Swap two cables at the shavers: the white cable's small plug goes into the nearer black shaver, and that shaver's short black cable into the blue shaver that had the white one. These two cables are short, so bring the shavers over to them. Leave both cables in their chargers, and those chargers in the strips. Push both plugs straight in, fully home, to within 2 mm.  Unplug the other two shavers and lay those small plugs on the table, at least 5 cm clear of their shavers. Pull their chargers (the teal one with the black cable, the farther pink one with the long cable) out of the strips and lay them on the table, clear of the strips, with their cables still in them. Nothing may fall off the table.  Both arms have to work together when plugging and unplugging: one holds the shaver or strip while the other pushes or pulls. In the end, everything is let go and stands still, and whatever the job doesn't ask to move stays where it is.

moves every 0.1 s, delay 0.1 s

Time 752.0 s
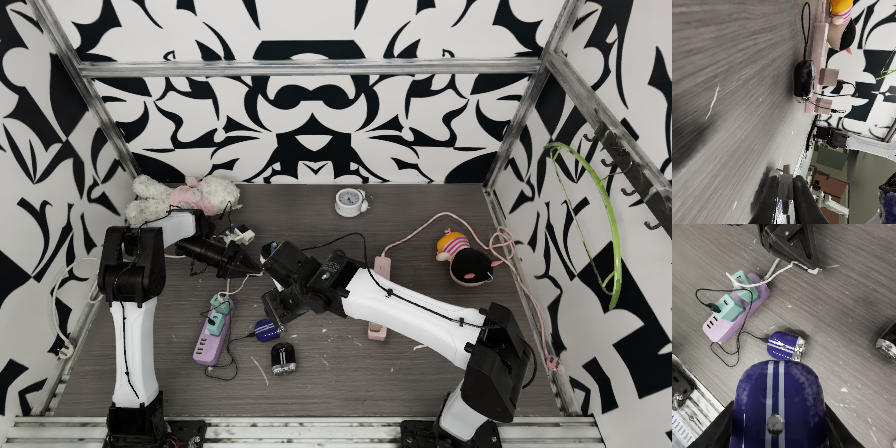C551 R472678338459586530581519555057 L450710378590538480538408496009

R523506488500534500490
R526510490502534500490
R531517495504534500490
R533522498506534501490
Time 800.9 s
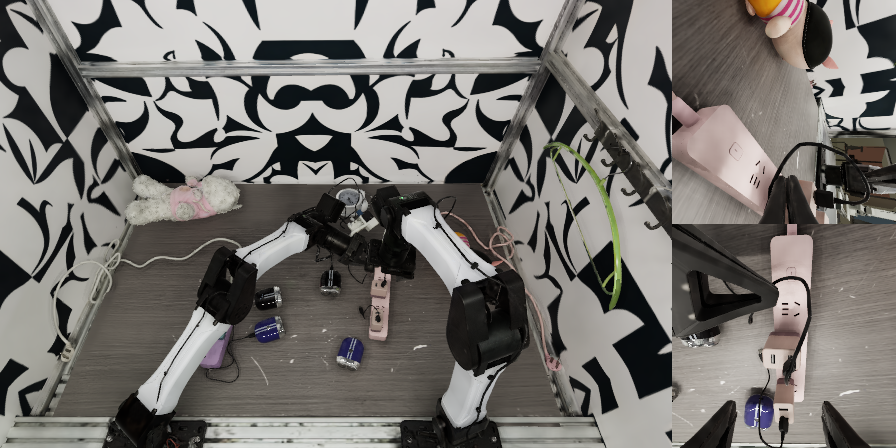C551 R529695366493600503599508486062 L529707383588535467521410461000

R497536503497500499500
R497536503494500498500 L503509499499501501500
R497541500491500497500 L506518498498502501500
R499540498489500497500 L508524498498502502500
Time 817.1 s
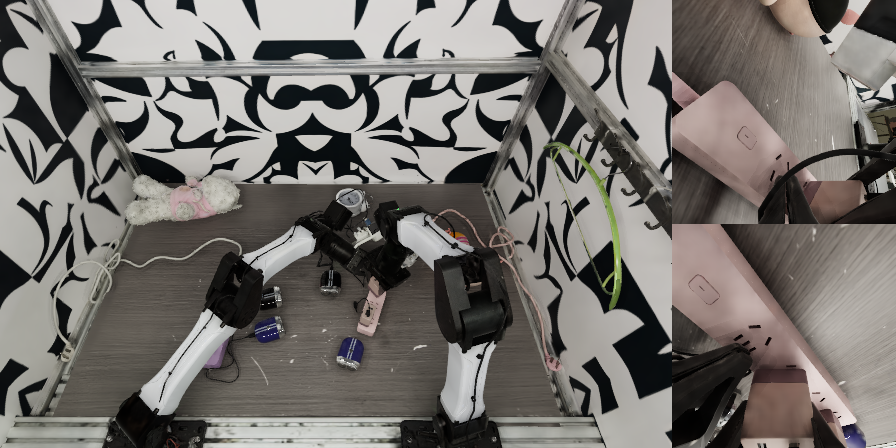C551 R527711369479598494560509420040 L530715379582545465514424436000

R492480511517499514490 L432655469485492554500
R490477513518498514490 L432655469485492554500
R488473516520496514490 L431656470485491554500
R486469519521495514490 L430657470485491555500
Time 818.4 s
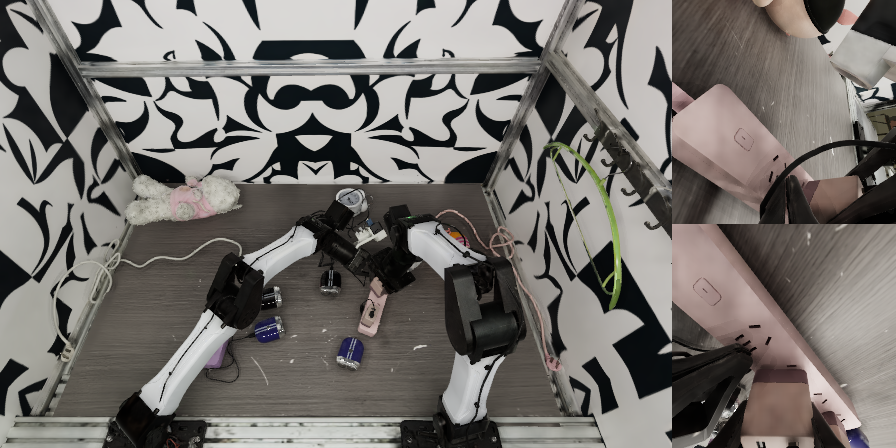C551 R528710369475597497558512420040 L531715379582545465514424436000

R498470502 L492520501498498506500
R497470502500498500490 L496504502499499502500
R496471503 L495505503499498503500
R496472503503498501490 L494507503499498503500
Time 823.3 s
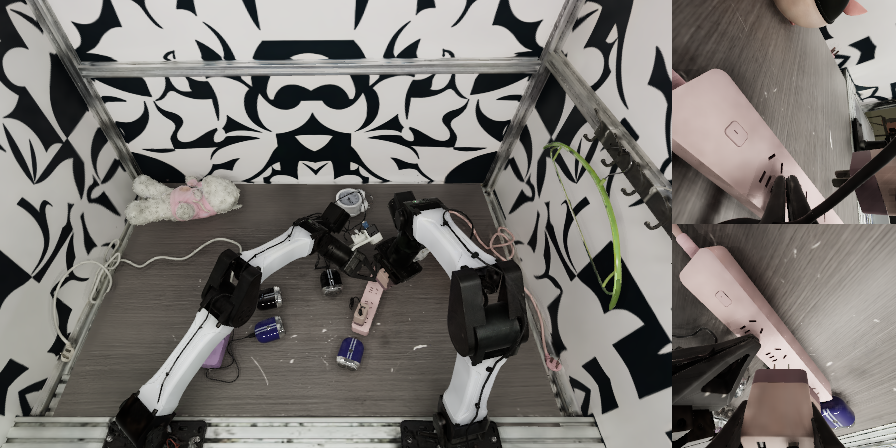C551 R532700369476597499556513418040 L526716378581547465519422440000

R505492498 L486458513504497495500
R505492498503501501490 L486456512504497495500
R504491500503501501490 L487454513505497494500
R503492499503501501490 L491454511505499493500
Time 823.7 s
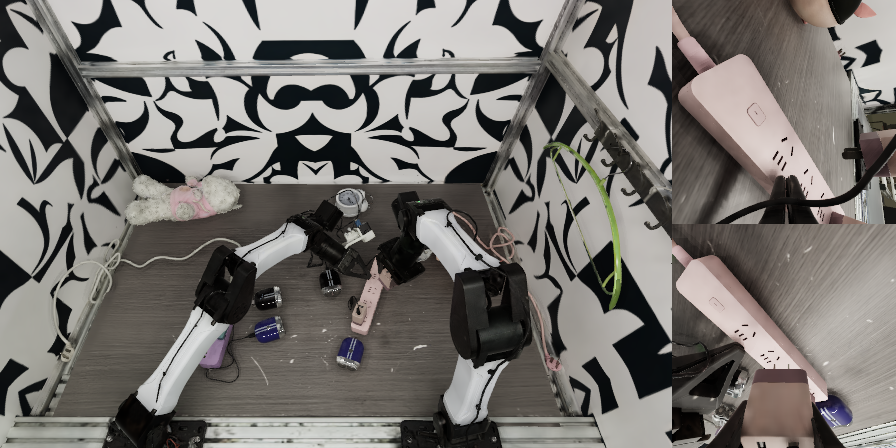C551 R533699368476597499555513417040 L521718380580551468526423442000

R503492499503501501490 L496446508505500490500
R502493499 L502435507507502486500
R502492499503501501490 L503431507508502485500
R502493500 L502429507508502484500
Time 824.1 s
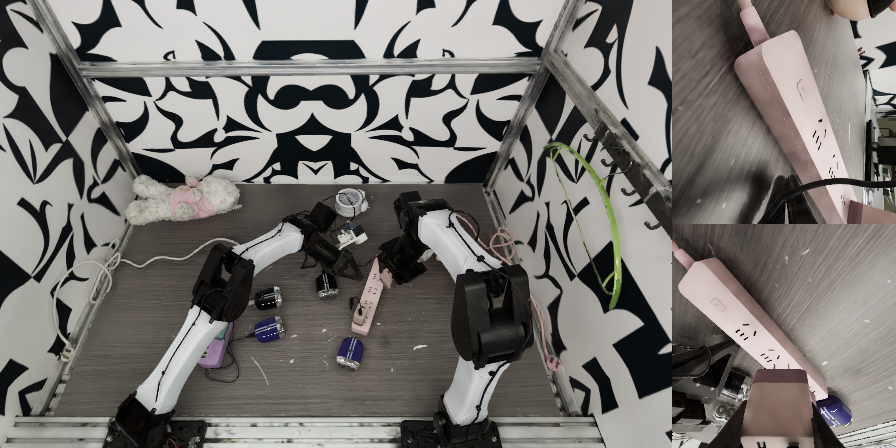C551 R533699368476597500555513417040 L517721381578555468532423445000

R502493500 L503427508509502484500
R502493500 L505426508509502483500
R502493500 L508427509510503483500
R501494500 L509428508510503483500
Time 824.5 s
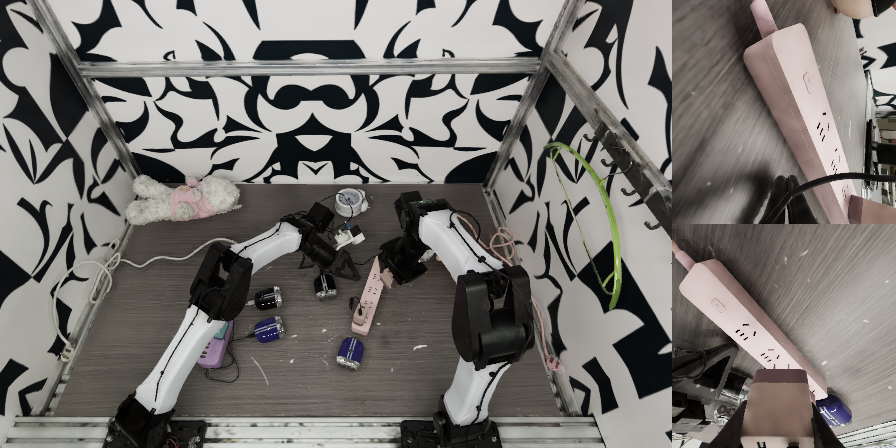C551 R534698368476597501554514417040 L516721381577555469533423446000

R500497500 L509428508510503483500
R500500500 L509428508510503483500
L508430508509503483500
L508438506508503484500
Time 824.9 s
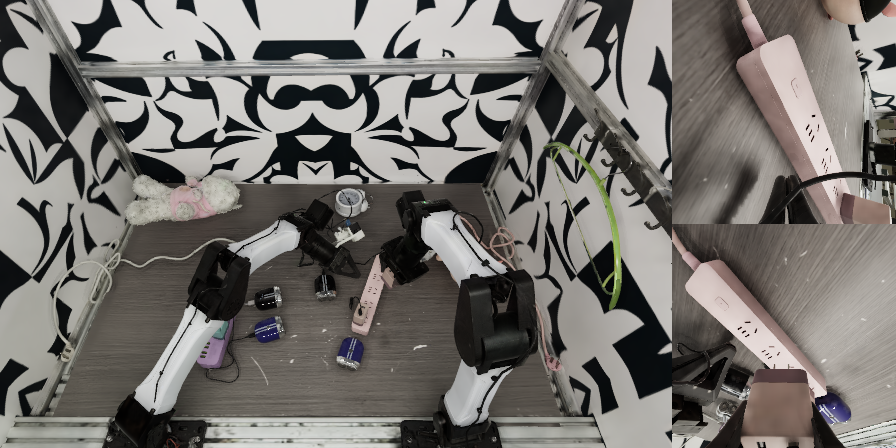C551 R534697368476597502554515417040 L516715382580553471530424443000

L507453502505503487500
L507466498503504490500
L506472496501504492500
L505474497502503493500
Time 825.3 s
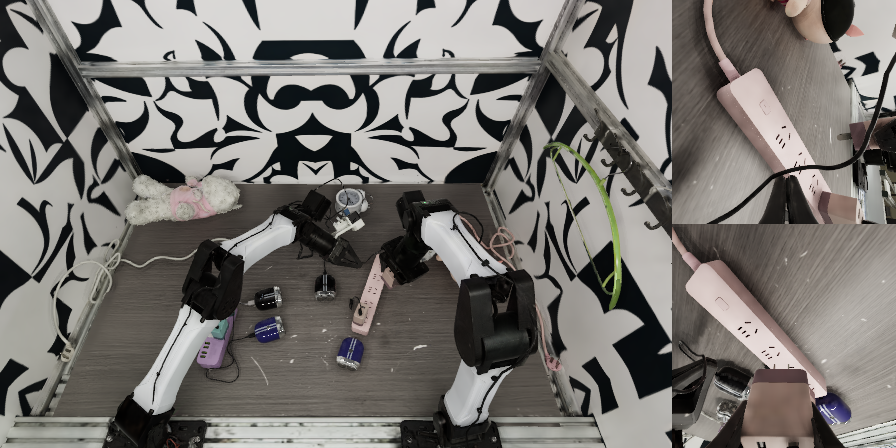C551 R534697368476597502554515417040 L517708384583549472525424440000

L504479497502502495500
L502487497501501497500
L501495499
L500503499
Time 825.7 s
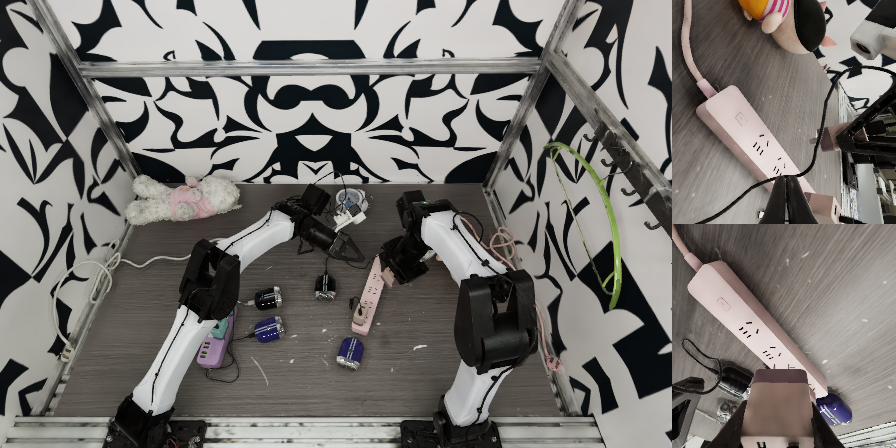C551 R534697368476597502554515417040 L518701384585545472519424438000

L499508499
L499509500
L499508500
L499507500
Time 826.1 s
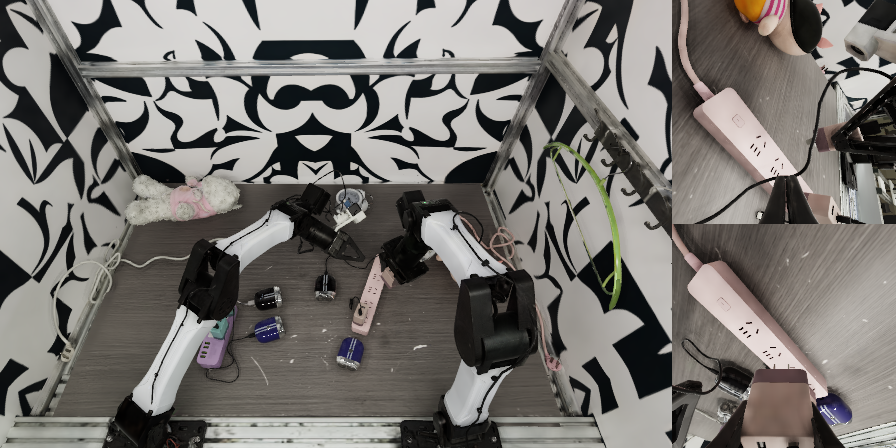C551 R534697368476597502554515417040 L518701384585545472519424438000

L500507500
L500506500
L500505500
L500505501
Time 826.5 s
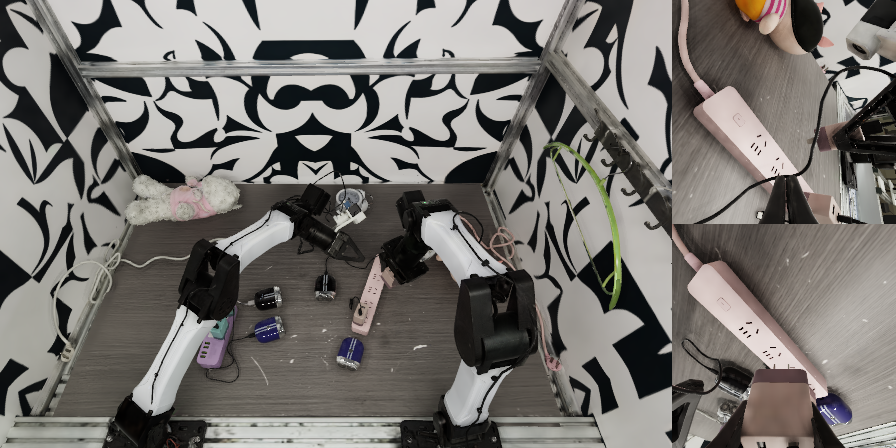C551 R534697368476597502554515417040 L518702383585545472519424438000

R504493504503496494490 L493502503502495503540
R508486509507493488490 L488498505506490504540
R511479513511490483490 L483492507509485506540
R513473516513488480490 L484475515515483504538
R513474514514486479490 L486464523519482503530
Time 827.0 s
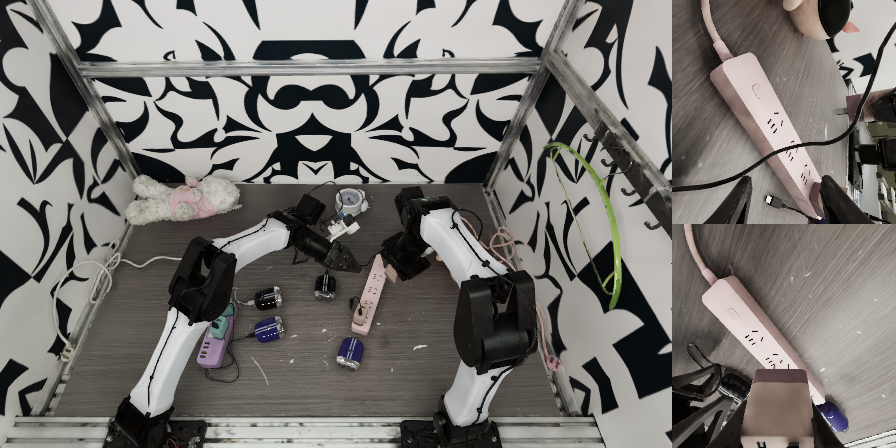C551 R536694371486599508560515421040 L513707380583552479532426441065

R515475514515486478490 L486466525519482504512
R517479514517486478490 L484475523516481506500
R517481517519486479490 L482482521514480507500
R516487519520486479490 L482486518513480507500
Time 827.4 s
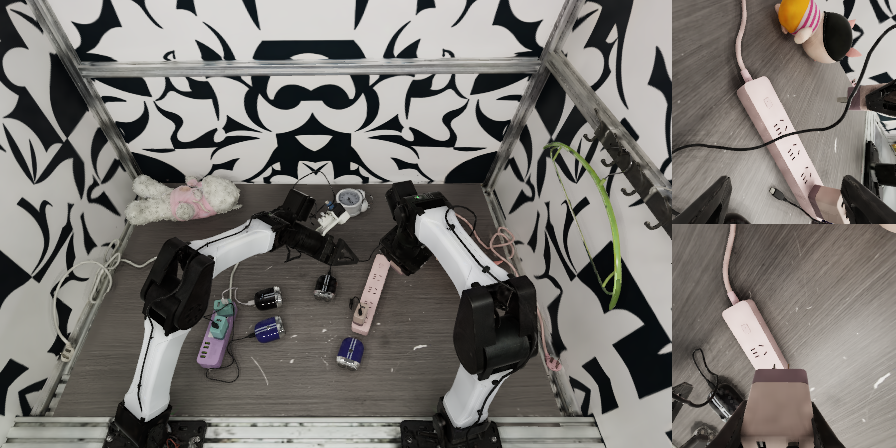C551 R540689374503598520572512432040 L508700384581558500545437437076

R515493520520487480490 L483485517513479507500
R514496523522486481490 L484483516514479506500
R513495525523486482490 L485481515515479506500
R512491528525486483490 L488482511515480505500
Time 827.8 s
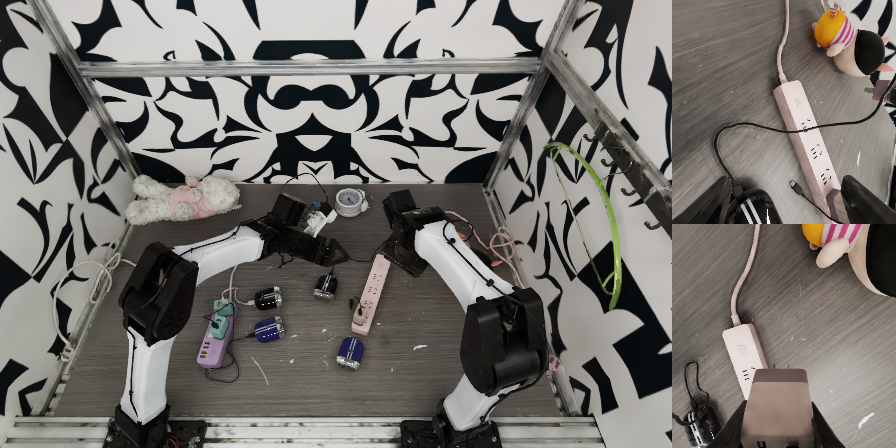C551 R545692375515593534582508443040 L501700386574564519562446443076

R510487531527486484490 L490483509515480505500
R509487532528486485490 L490485508515479504500
R508486532529486485490 L489486508516479504500
R507486533530486486490 L489485508517479504500
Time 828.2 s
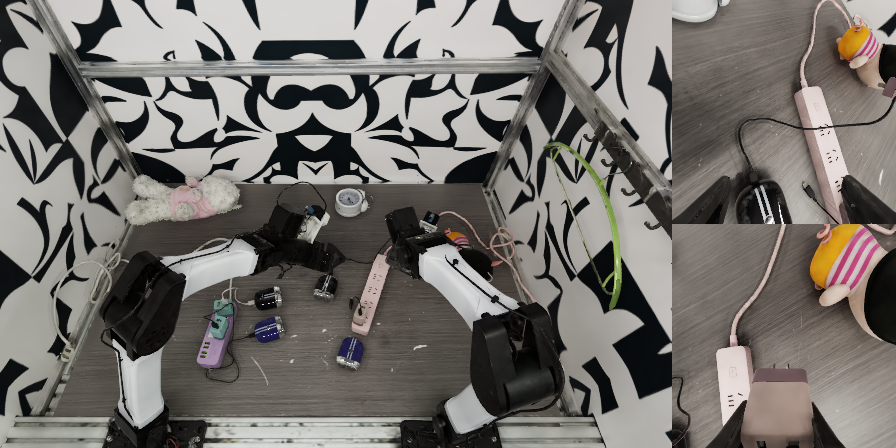C551 R548695379521582553590505457040 L497700384564567537574457449076

R508485535531486488490 L489485508517479503500
R507486536532486489490 L490484507518478503500
R508487536534486490490 L489485505518478502500
R506489536535486492490 L489485504518478502500
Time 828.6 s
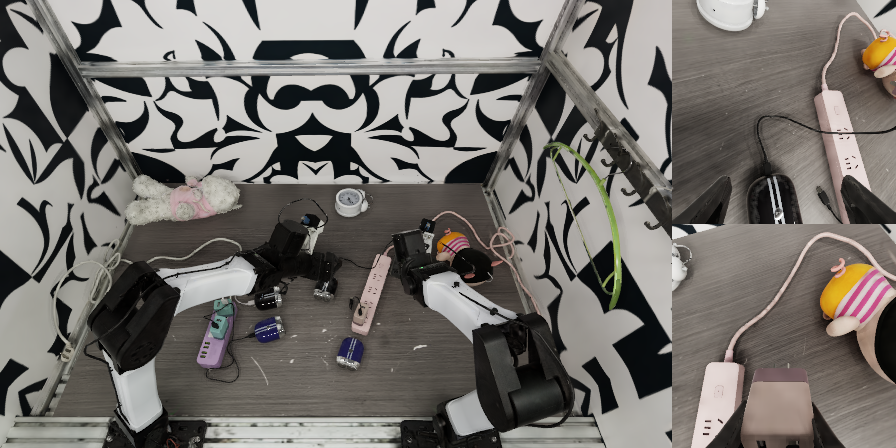C551 R552701382520569570596502471040 L494702382553566554584468457076

R503490537536485493490 L489485504519478502500
R501492538536484495490 L489485504519478502500
R499494537536483496490 L488485503520478502500
R497495533532484497490 L487484502519479502500
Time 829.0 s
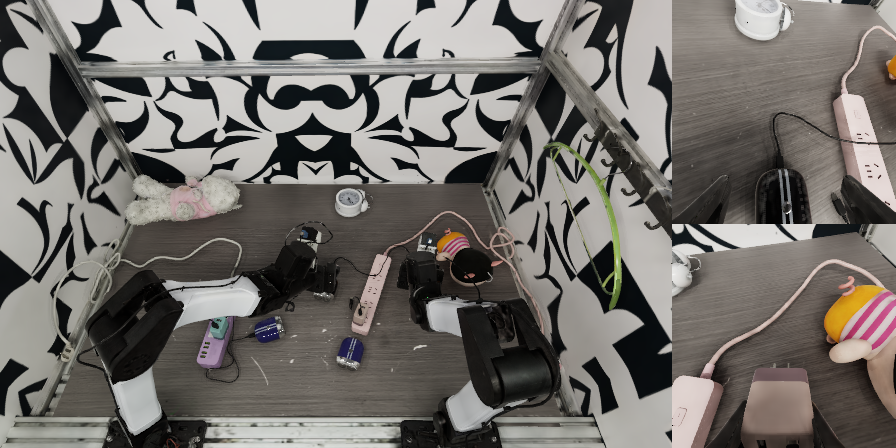C551 R556711387514553584599500483040 L492704379539561569592478467076

R494491531529486498490 L487483503518480502500
R492483527525488499490 L488482504516482501500
R492482521520492499490 L489484504514484500500
R492485516514495499490 L489488503512486501500
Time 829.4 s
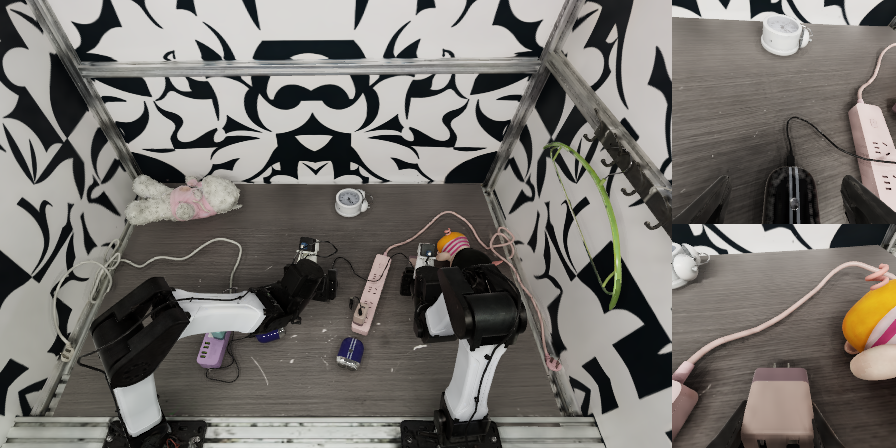C551 R556718392506541591600501493040 L490703377527552581596485477076

R493492512509496499490 L490492501510487501500
R495497510506497500490 L492494501509489502500
R496498510505498500490 L493497500507490502500
R496495510505498500490 L493499501506491502500
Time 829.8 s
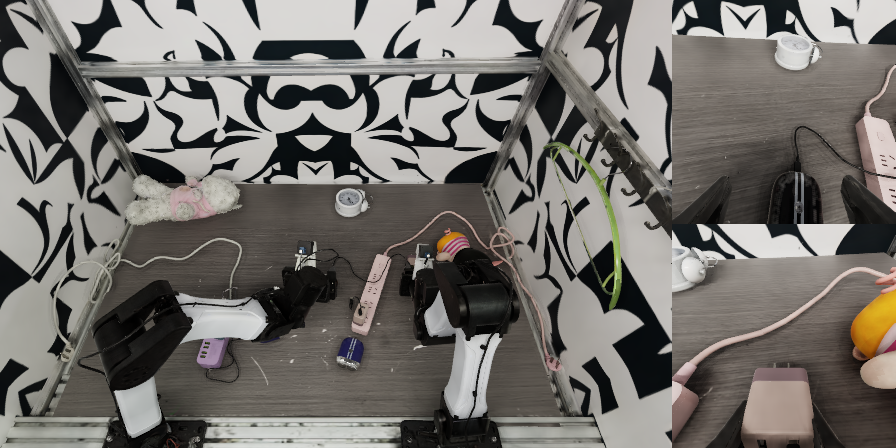C551 R556719392505540592600500495040 L489701377520546586598488483076

R496498509504499500490 L492502499506491503500
R497501508503499500490 L492505497506490504500
R497504508 L491508495507489505500
R497506506501499499490 L491508495507488505500
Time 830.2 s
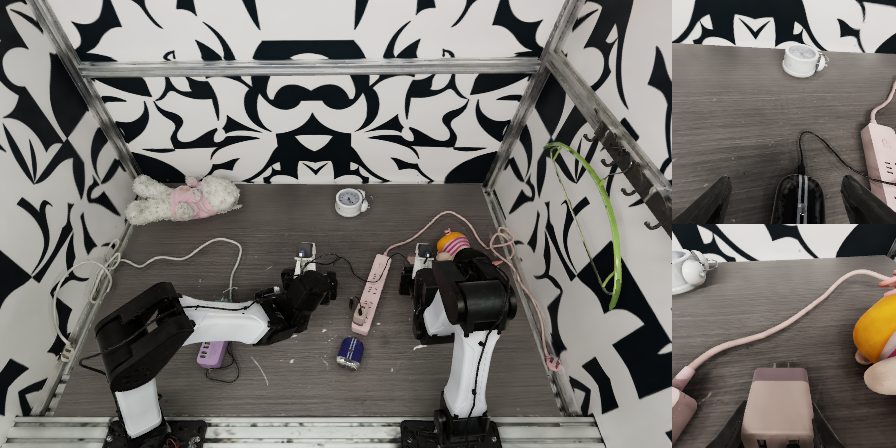C551 R556719393505538592600501495040 L488700376515543589599491488076

R497506504 L491506498506490504500
R497506503 L492503500505492503500
R497506502 L493502502504494502500
R497506503 L494503501503495502500
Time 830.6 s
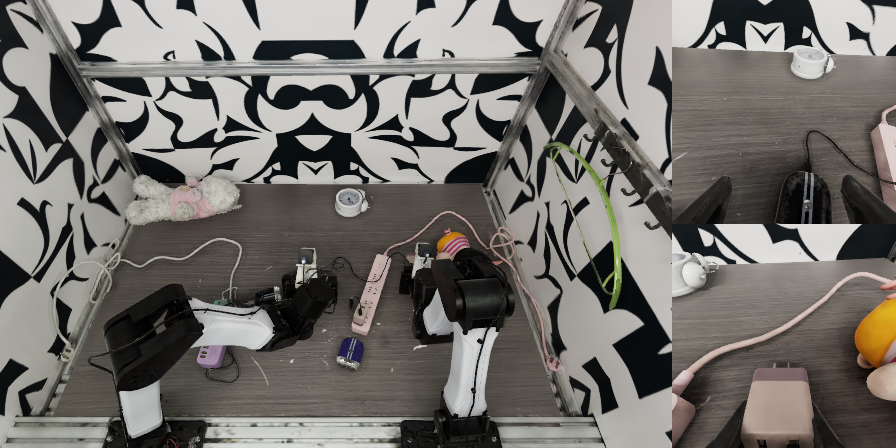C551 R555719394505538593600500495040 L487701375509539591599493493076

R497506502 L495504500502496502500
R498506502 L496505500501496502500
R499505501 L497505500501497502500
R499505500 L498503500
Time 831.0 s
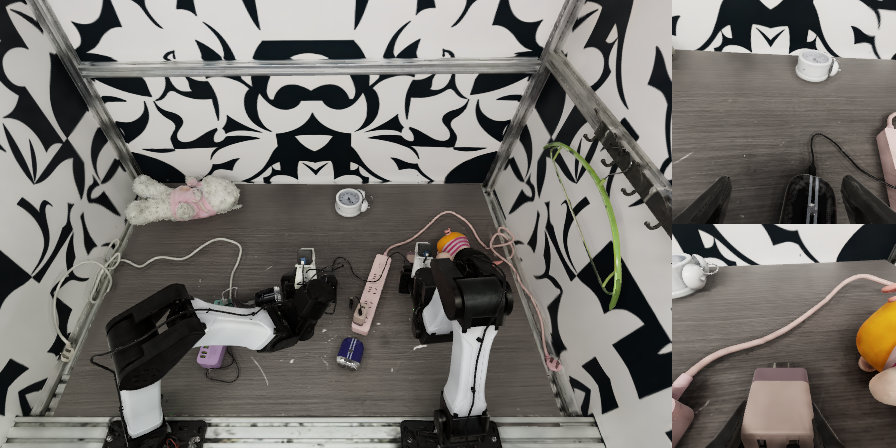C551 R555719395505537593600500495040 L486702375506539592600495496076

R499505499
R499505498
R500505498
R500505498
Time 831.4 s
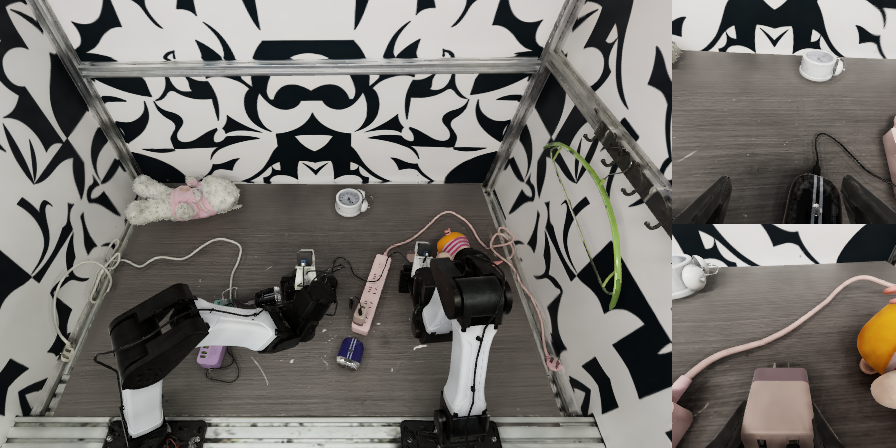C551 R555719395505536593600500495040 L486702375505538592600495497076

R499505498
R500505498
R500505498
R500505498
R499505498498499500520
R500505498498499500520
R500504498498500500519
R499498500
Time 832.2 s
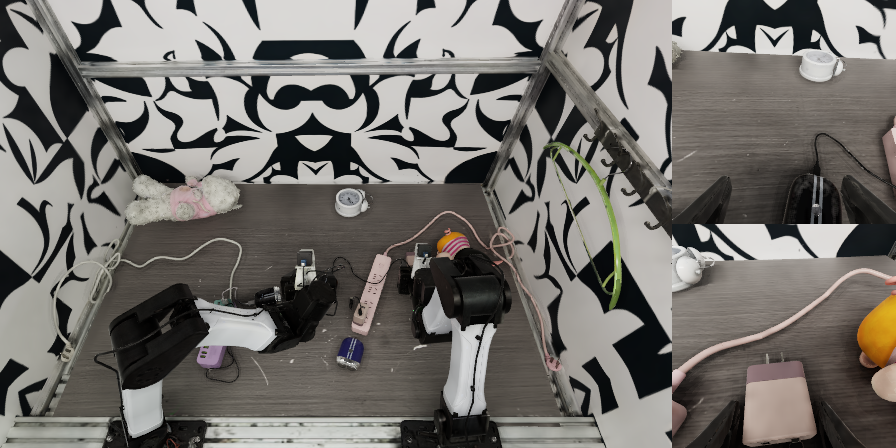C551 R556721395505538592600499495058 L486702375505538592600495497076

hold
R499498500
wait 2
R499492488495499501500
R498485477490499501500
R498479465485499501500
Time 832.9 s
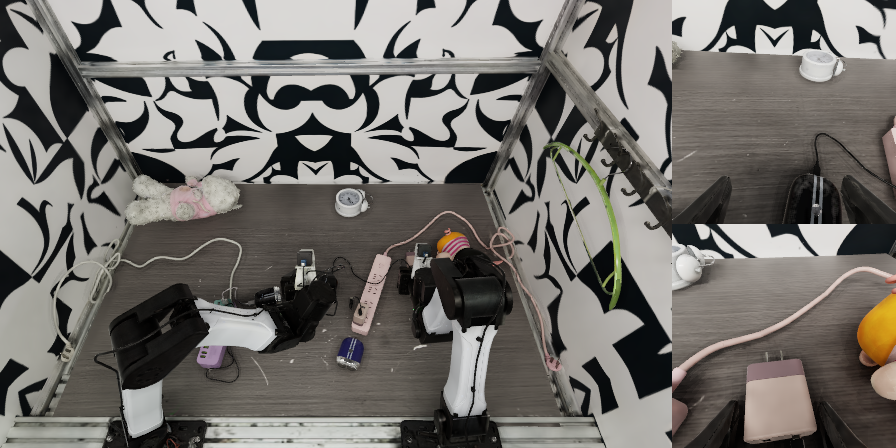C551 R556721391505544590600499495059 L486702375505538592600495497076

R498472464484500501500
R499475476489501502500
R499480473487501502500
R500486469484502502500
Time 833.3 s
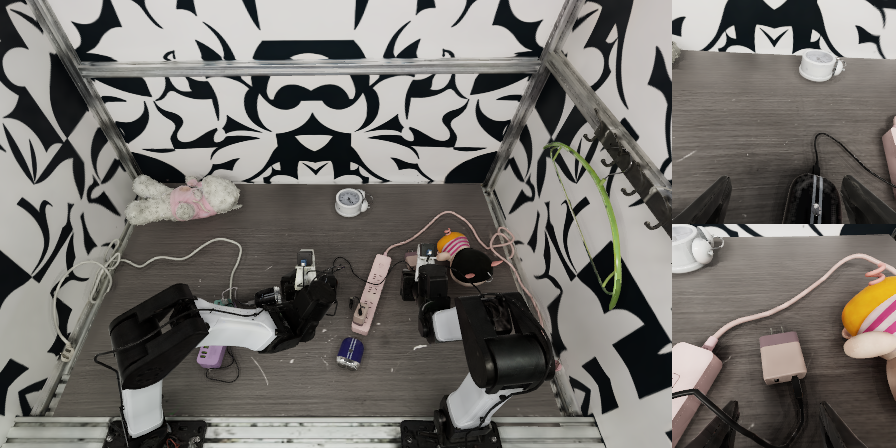C551 R555714381503558581600498497059 L486702375505538592600495497076

R499469480495502502500
R499450496508502503500
R500455507513502503500
R494457510509504504500
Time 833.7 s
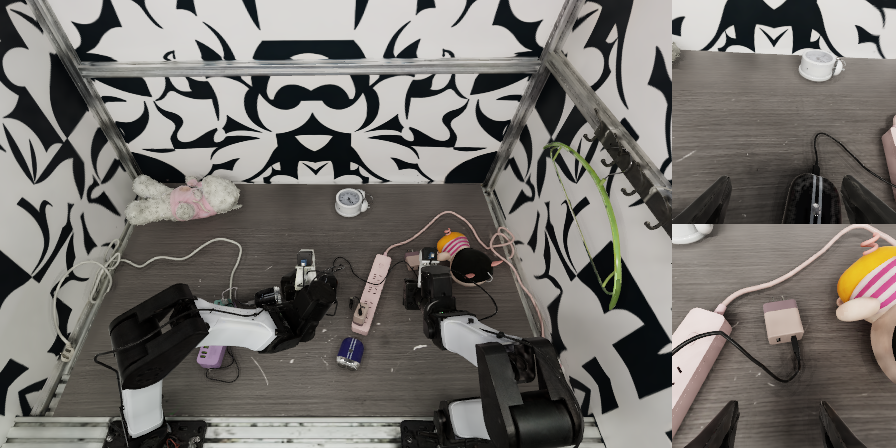C551 R555709372503565576600499498059 L486702375505538592600495496076

R487455512505506506500
R480457513499508506500
R480463513495511507500
R482476508489513507505
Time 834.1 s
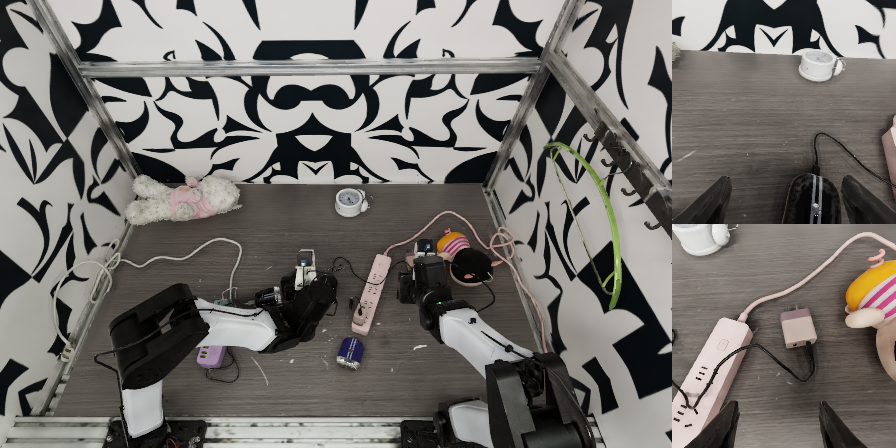C551 R547701374500569572600503497059 L486702375505538592600495496076

R484488504484514506505
R484492501482514506500
R482490502483513507500
R481489502484513508500
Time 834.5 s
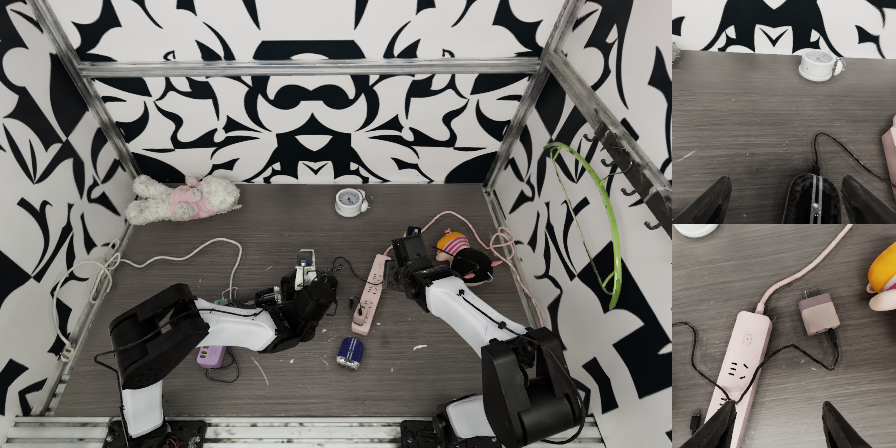C551 R540701373502584554599505487063 L486702375505538592600495496076

R479489502484512509500
R478490502485511510500
R479490502487510509500
R481490503490508509500
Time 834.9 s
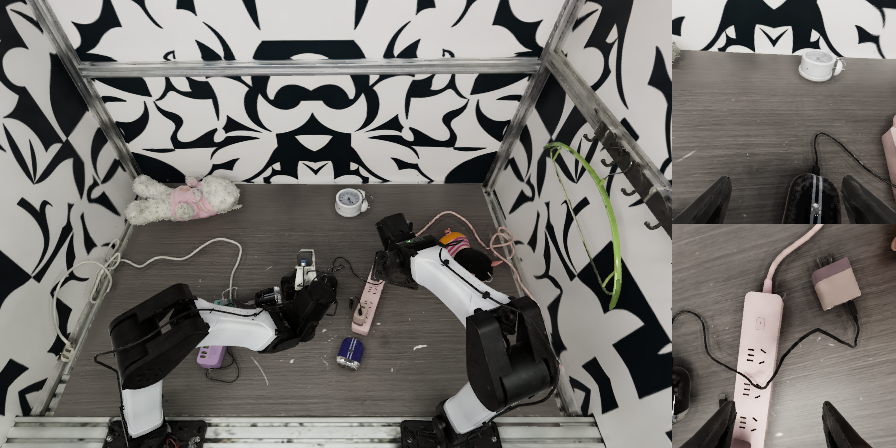C551 R534701372501594534597507477063 L486702375505538592600495496076

R487490504495506507500
R488490506498505506500
R488489509499505506500
R486488512499505506500
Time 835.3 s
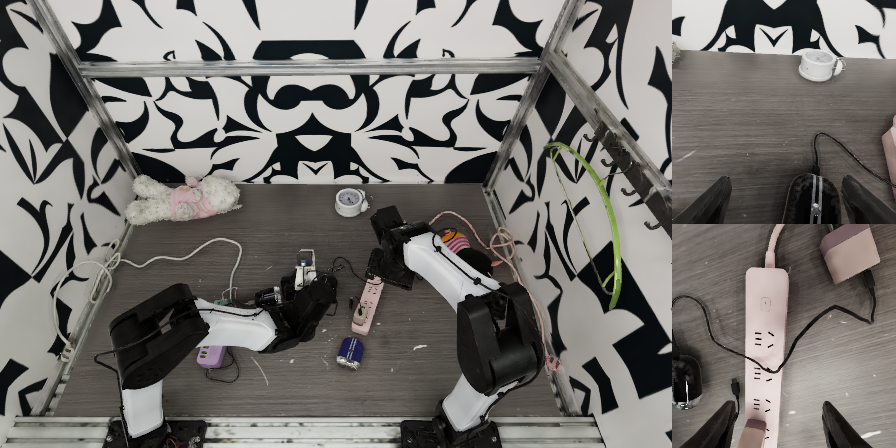C551 R532701370498597523596508472063 L486702375505538592600495496077

R485488514499505506500
R485489512499504506500
R487490511501504506500
R490490511503503505500
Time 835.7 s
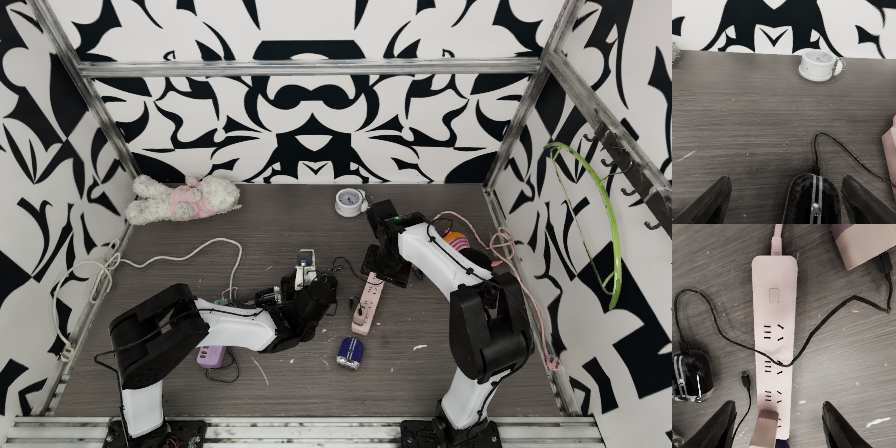C551 R528701370495599516595510469063 L486702375505538592600495496077

R493490513505503504500
R494490515506502503500
R494489517507502502500
R495490517507502502500
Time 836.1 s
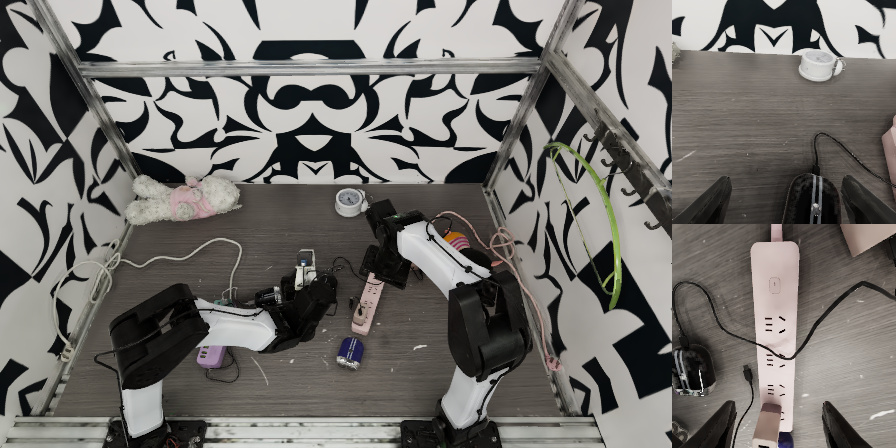C551 R528701369494599514594510468063 L486702375505538592600495496077

R495491515507502502500
R497494511505501501500
R499497507504500501500
R499497505
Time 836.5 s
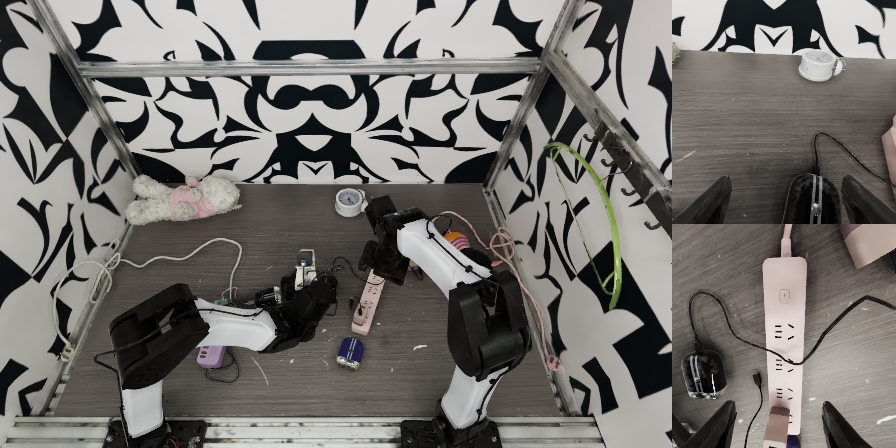C551 R527699372492598517593513467063 L486702375505538592600495496077

R500498503
R501499501
hold
hold
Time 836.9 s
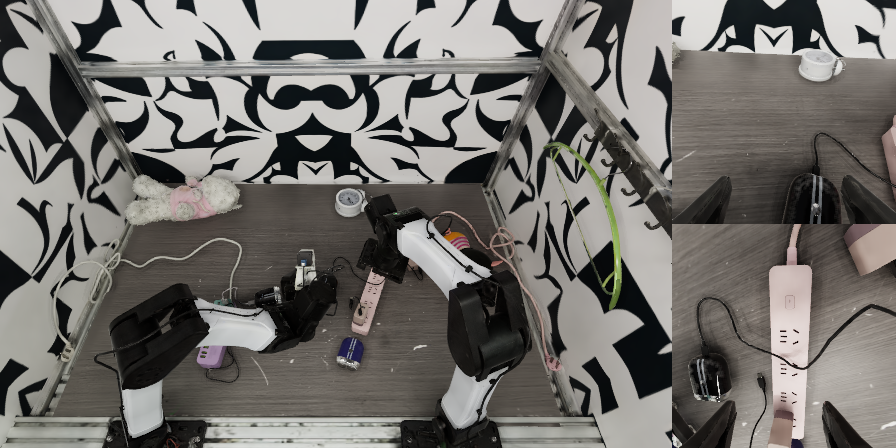C551 R526698373492598519593514467063 L486702375505538592600495496077

R502499499
R502499499
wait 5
R495502490496500501500
R489504481492499503500
R490504482493499503500
R491504485494500503500
R495515489493501501500
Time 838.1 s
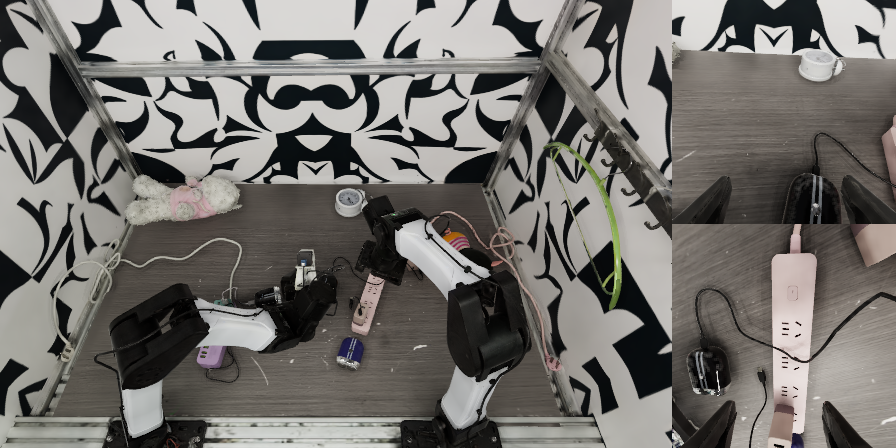C551 R525699371491598516594514469063 L486702375505538592600495496077

R496526491491501499500
R496536492488501498500
R496543493486501497500
R496544493486501497500
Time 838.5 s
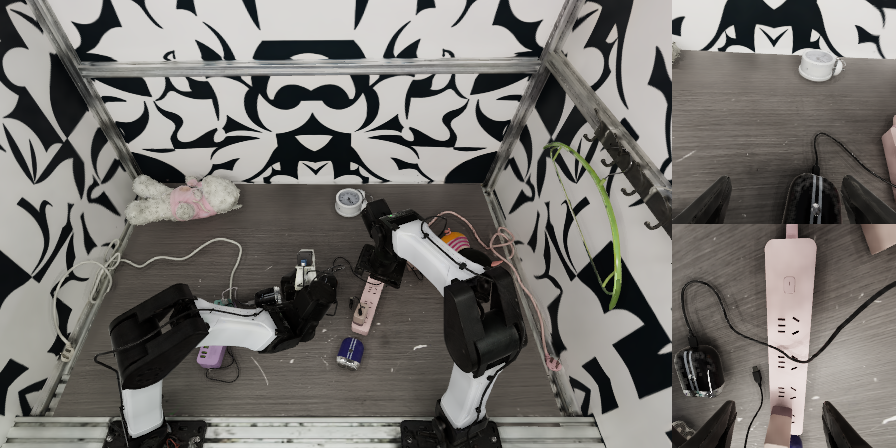C551 R525705370493599509594509468063 L486702375505538592600495496077

R495539495487501498500
R494533496489501498500
R494530498490501499500
R494524499492501499500
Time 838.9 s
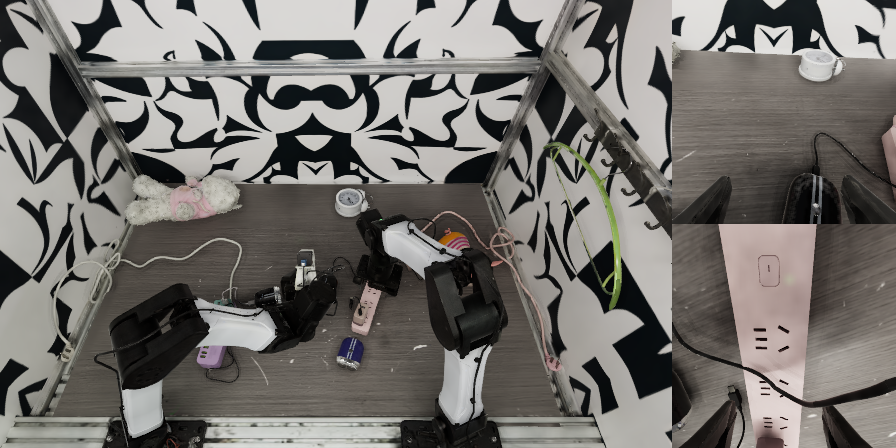C551 R526716368497600498594502467063 L486702375505538592600495496077

R494520499494501500500
R494515499495501500460
R494511498496501501460
R495509498497501500460
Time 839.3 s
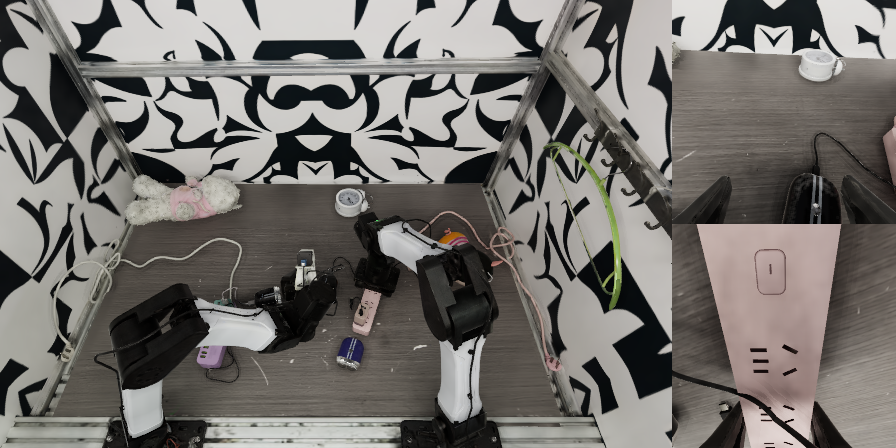C551 R525719369498600496594500467043 L486702375505538592600495496077

R495509498497501500460
R495509498497501500460
R496509497496501500460
R496508497497501500490
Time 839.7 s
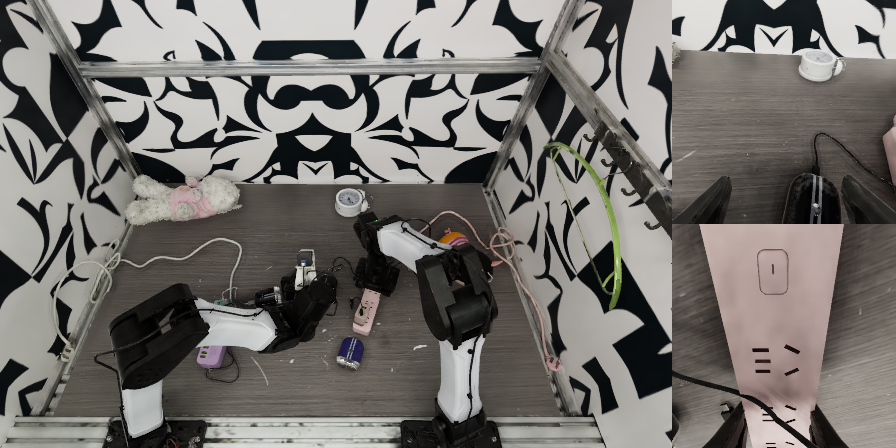C551 R525719369498600496594500467043 L486702375505538592600495496077

R497508496497501500490
R501507496497498500490
R504506496497495500490
R509506495497491500490
R513505493497487500490
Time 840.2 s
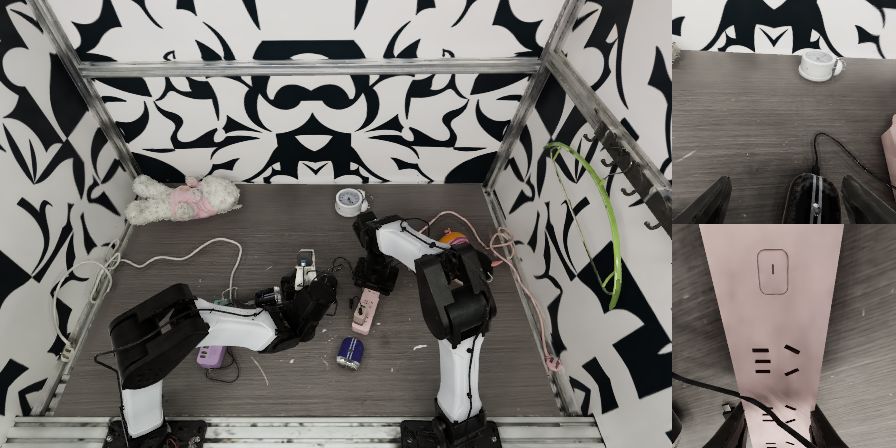C551 R524719369498600495595501468043 L486702375505538592600495496077

R513505493497488500490
R514505490497488499490
R515505489497488499490
R516506487498488499490
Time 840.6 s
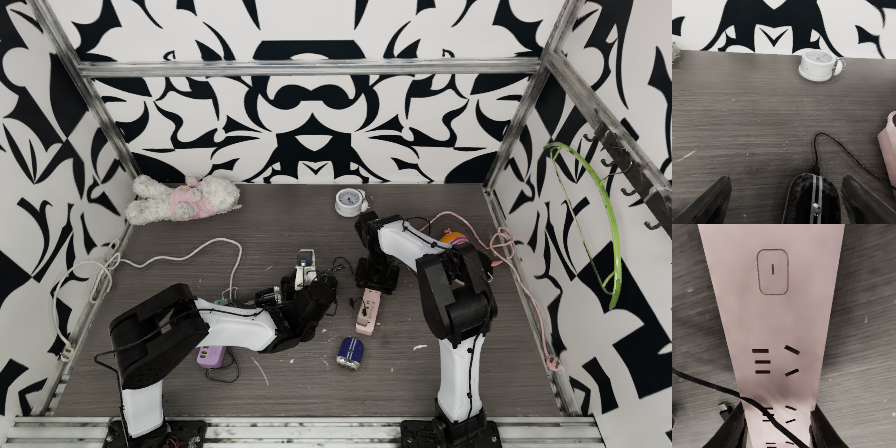C551 R525719369497600495597502476043 L486702375505538592600495496077

R516507486498488498490
R516508484497489498490
R515509485497491497490
R514510486496493497490
